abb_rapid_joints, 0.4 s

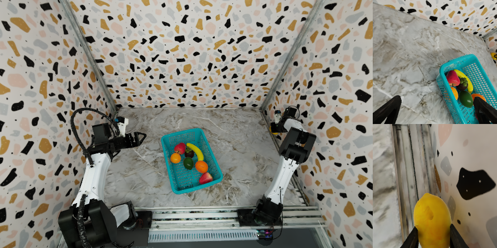R joints -29 141 113 -31 -2 -23, 524 -589 22, 47 -23 -85, -14 -97 19, 37. L joints 15 67 53 -32 40 -2, 328 283 221, 68 -49 -54, -21 -84 49, 94. Camera -125 59 857, 64 -3 -76, -2 -100 2
T_ROB_R: MoveAbsJ [-28.9,140.7,112.9,-30.6,-1.8,-23.2], vmax, fine, tool0;
T_ROB_R: g_MoveTo 37.0;
T_ROB_L: MoveAbsJ [15.4,67.3,53.3,-32.0,40.4,-1.9], vmax, fine, tool0;
T_ROB_L: g_MoveTo 93.6;

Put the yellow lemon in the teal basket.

T_ROB_R: MoveAbsJ [-27.5,135.6,112.4,-33.8,-2.3,-22.2], vmax, fine, tool0;
T_ROB_R: g_MoveTo 32.2;
T_ROB_L: g_MoveTo 93.8;
